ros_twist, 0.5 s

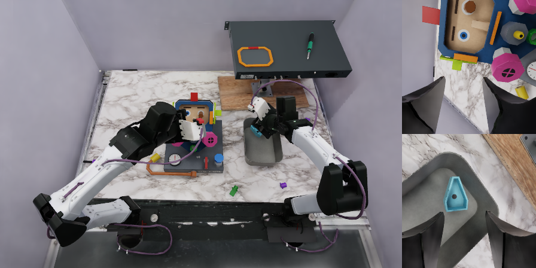R 358 -235 119, 61 31 -72, 72 -61 34, 57. L 268 125 277, 67 -44 -60, -71 -16 -68, 52. Camera -164 42 956, 49 -1 -87, -1 -100 1

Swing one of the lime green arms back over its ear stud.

right_twist: {linear: {x: 0.000, y: 0.000, z: 0.000}, angular: {x: 0.00, y: 0.00, z: 0.00}}
right_gripper: {position: 0.057}
left_twist: {linear: {x: 0.105, y: 0.054, z: -0.010}, angular: {x: -0.23, y: 0.34, z: -0.01}}
left_gripper: {position: 0.052}
